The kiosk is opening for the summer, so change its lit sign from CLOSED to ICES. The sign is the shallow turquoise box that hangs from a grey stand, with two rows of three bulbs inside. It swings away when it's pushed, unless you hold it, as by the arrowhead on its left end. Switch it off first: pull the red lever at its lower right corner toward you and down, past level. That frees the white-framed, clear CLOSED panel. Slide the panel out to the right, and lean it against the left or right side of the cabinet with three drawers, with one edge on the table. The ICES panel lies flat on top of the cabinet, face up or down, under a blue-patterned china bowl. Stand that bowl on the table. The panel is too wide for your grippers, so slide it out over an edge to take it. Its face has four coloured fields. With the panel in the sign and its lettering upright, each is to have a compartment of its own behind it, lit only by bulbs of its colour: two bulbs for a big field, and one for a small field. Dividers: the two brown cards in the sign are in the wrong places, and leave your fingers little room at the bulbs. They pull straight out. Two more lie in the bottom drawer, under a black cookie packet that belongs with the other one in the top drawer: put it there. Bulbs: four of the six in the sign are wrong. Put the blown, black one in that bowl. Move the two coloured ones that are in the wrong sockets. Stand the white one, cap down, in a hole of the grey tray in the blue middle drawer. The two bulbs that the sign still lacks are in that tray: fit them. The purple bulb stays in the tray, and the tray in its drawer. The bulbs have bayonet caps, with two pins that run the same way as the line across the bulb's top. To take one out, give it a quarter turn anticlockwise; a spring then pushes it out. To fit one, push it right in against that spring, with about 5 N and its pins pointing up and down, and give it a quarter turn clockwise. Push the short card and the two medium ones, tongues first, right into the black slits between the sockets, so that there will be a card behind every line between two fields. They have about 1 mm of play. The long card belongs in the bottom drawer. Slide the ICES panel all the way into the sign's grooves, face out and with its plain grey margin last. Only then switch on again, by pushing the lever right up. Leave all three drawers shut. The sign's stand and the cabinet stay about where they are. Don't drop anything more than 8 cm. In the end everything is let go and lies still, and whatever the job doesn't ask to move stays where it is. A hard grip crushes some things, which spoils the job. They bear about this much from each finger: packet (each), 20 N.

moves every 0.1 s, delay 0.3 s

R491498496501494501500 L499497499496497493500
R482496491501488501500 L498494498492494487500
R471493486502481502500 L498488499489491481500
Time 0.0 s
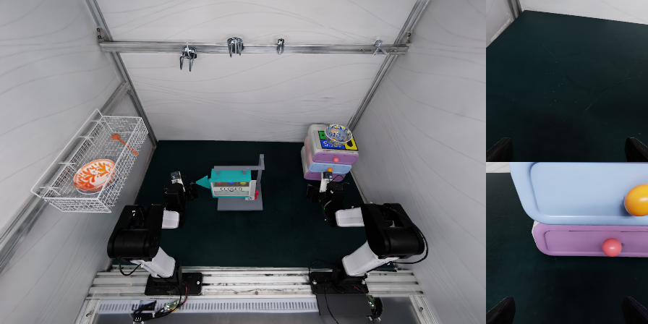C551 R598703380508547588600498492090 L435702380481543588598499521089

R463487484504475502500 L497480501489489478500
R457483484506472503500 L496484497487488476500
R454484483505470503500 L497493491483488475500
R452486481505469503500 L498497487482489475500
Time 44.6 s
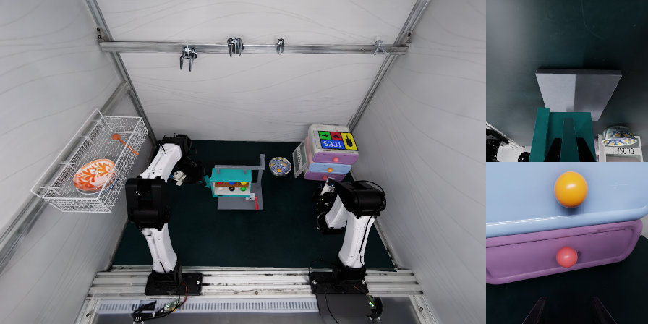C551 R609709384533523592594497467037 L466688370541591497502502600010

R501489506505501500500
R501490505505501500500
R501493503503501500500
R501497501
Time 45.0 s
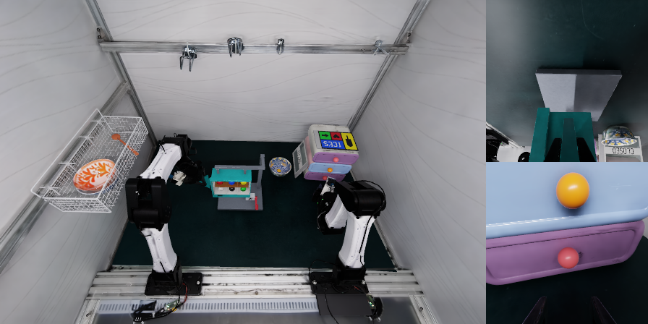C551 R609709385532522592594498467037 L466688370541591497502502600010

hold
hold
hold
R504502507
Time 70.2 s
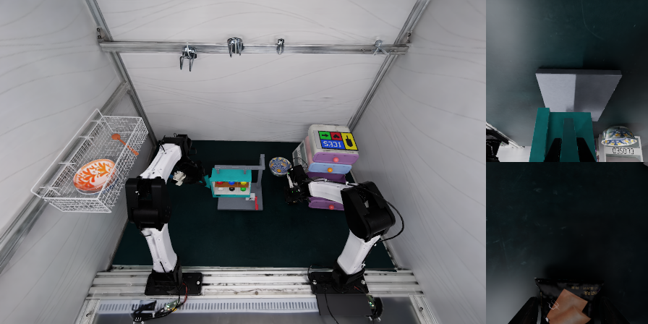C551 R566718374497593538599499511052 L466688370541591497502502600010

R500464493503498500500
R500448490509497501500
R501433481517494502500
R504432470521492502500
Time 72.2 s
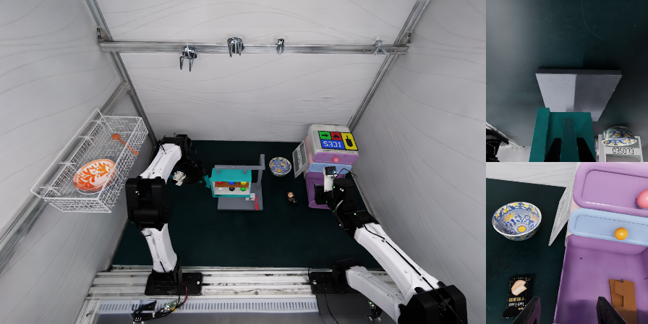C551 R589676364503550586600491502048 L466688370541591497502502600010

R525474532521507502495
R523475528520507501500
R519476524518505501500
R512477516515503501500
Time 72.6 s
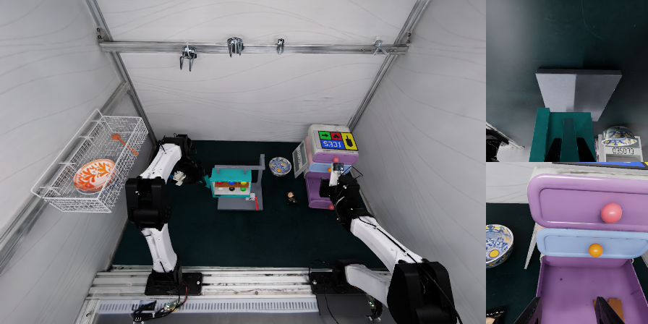C551 R599676373513540590599493489045 L466688370541591497502502600010

R512479513514503501500
R511480511513503501500
R512484511511503501500
R512486509509503501500
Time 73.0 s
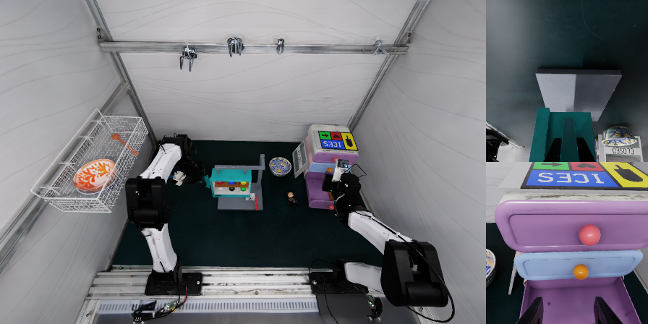C551 R605675379518531593598494483044 L466688370541591497502502600010

R511485509509503501500
R510484509510503501500
R510484509510503501500
R510483508509503500500
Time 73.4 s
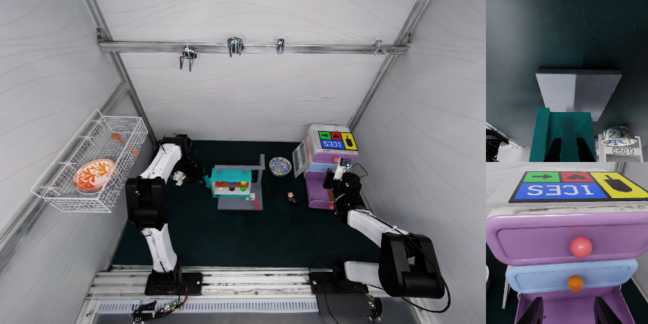C551 R607674382521527594598496480044 L466688370541591497502502600010

R509482506509503500500
R507482505508502500500
R506483504507501500500
R505484504507501500500
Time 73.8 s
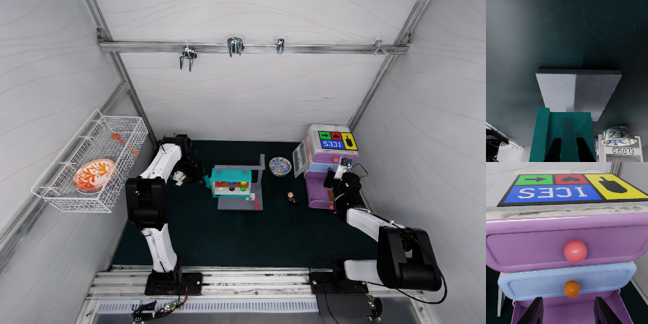C551 R609674384523525594597497477044 L466688370541591497502502600010

R505484503506501500500
R504485503506501500500
R504486503505501500500
R502488503504500500500
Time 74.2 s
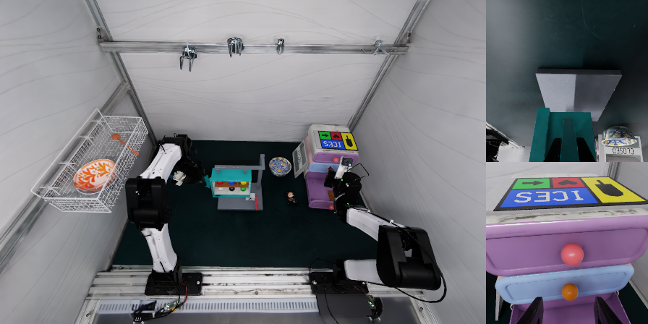C551 R610674384523523594597498477044 L466688370541591497502502600010

R501491502503500500500
R500493502
R499497501
hold
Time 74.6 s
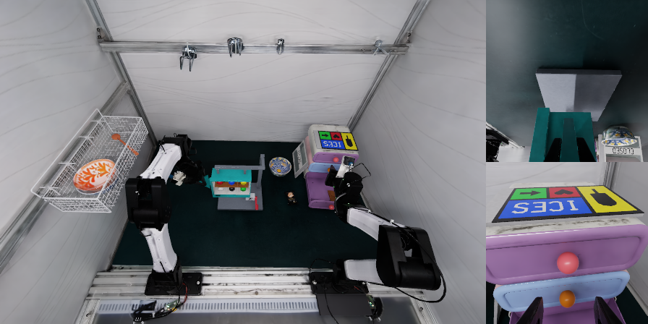C551 R611671384524520595597498476044 L466688370541591497502502600010

hold
hold
hold
R501501507500499500494
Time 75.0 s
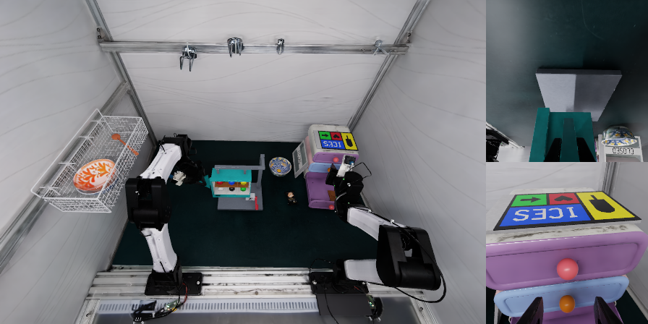C551 R611670385524519595597499476044 L466688370541591497502502600010

R502502513500499500494
R503503514
R502506513
R502506511
R502504512
R502504511
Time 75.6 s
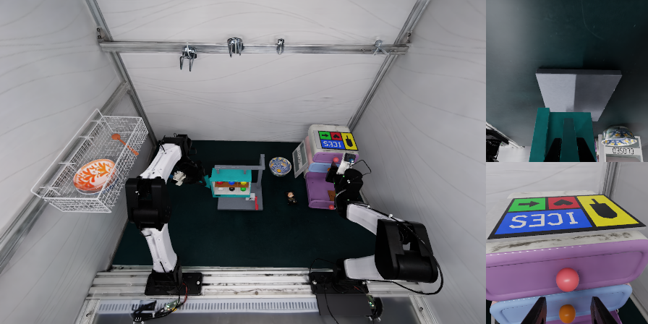C551 R612670388524518595597499475039 L466688370541591497502502600010

R501504510
R501505509
R501506509
R501506507
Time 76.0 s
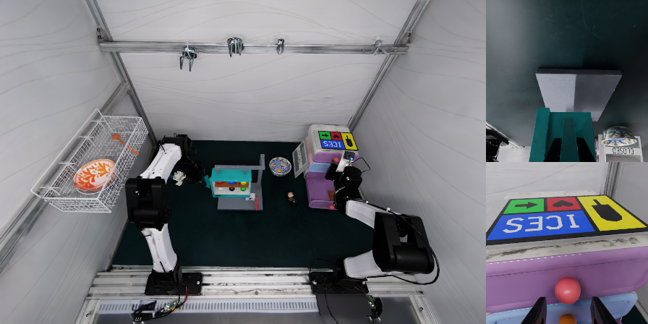C551 R613670391524518595597499476039 L466688370541591497502502600010

R501505504
R500505502
R500504501
R500505501
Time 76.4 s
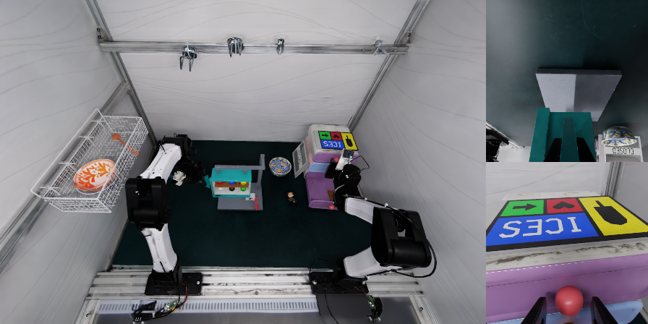C551 R613671394524518595597499476039 L466688370541591497502502600010

R500505501
R500505501
R500503500
hold
hold
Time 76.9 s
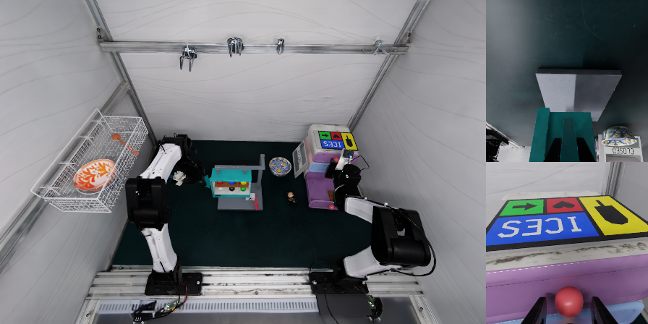C551 R613671394524518595597499476039 L466688370541591497502502600010

hold
R501501502500500500495
R501502505500500500495
R501502505500500500491
R500501503500500500491
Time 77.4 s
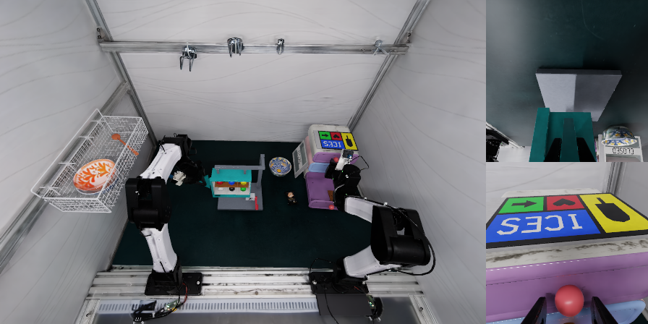C551 R613672394523519595597499476037 L466688370541591497502502600010

R500499501500500500491
R500498501500500500491
R500498501500500500491
R499498501500500500491
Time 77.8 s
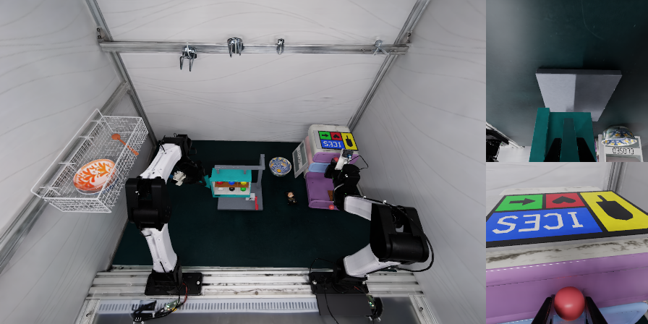C551 R613673395524519595597499476026 L466688370541591497502502600010

R500498501500500500495
R500498501500500500495
R499494497501500500495
R499490494502500500506
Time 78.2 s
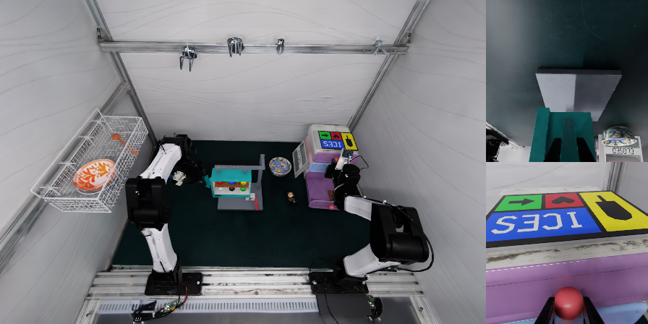C551 R613673395524519595597499476024 L466688370541591497502502600010

R498487488501500500500
R498485483
R498482478500500501500
R498480476501500501500
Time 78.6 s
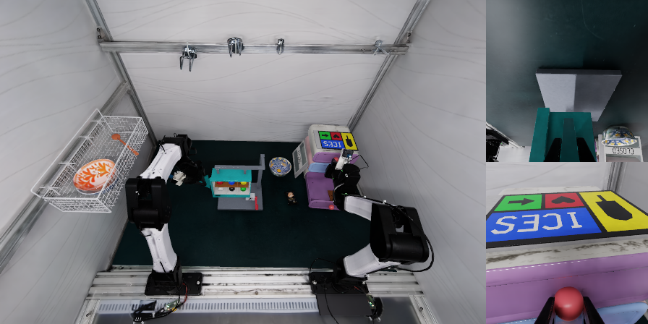C551 R613673395524520595597499476024 L466688370541591497502502600010

R497478474501499501500
R497476473502499501500
R497475472501499501500
R497474472502499501500
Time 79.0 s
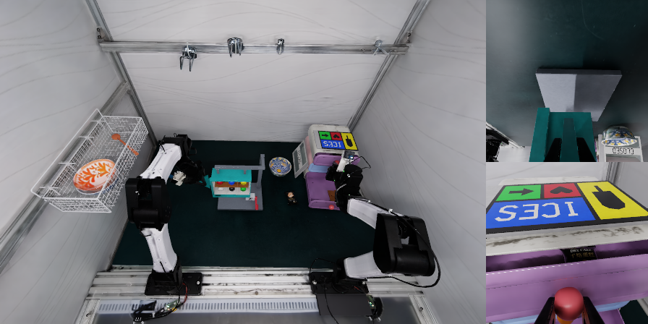C551 R613673390523527593597499476024 L466688370541591497502502600010

R497473472501500501500
R497473472502500501500
R497475473501500501500
R498476474501500502500
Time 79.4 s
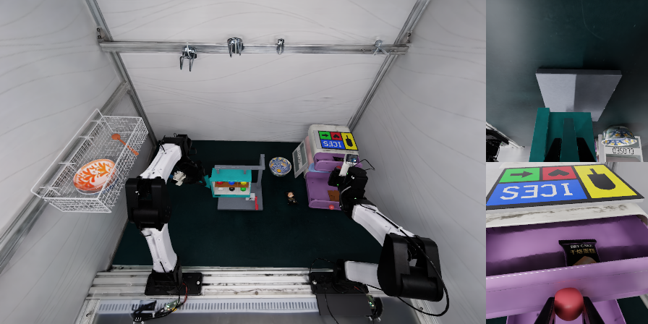C551 R612673381522536591597499476024 L466688370541591497502502600010

R498479475500499502500
R498481476499499502500
R498481478499500502500
R498480480499500501500
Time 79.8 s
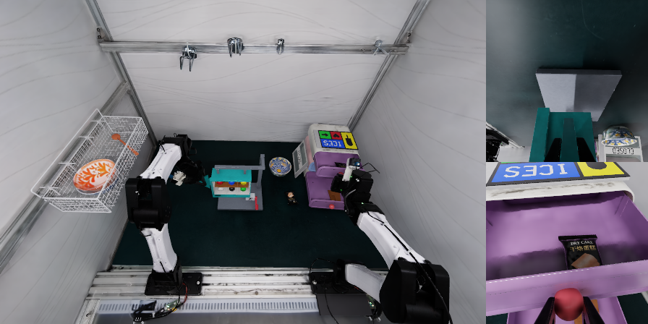C551 R611672372522544587597499476024 L466688370541591497502502600010

R499480487
R499482489501500501500
R499484490501500501500
R499485491
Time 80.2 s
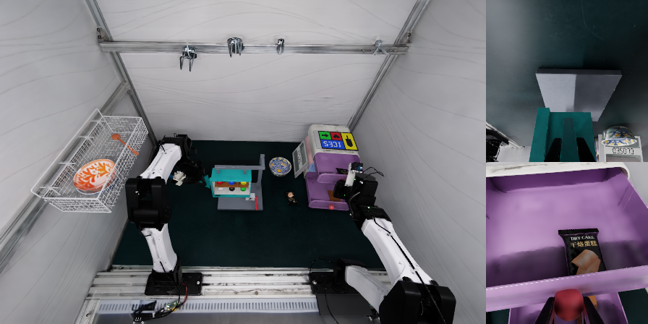C551 R611673364520553583597499477024 L466688370541591497502502600010

R499487491502500500500
R499488493502500500500
R499490493501500501500
R499493494500500501500
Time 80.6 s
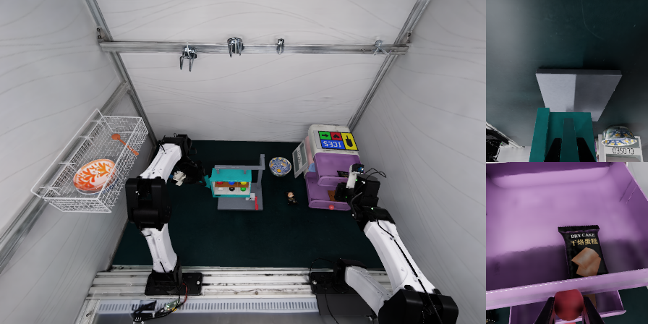C551 R610673361520557580597499477024 L466688370541591497502502600010

R499495494500500501500
R499496495
R499496496
R499496497
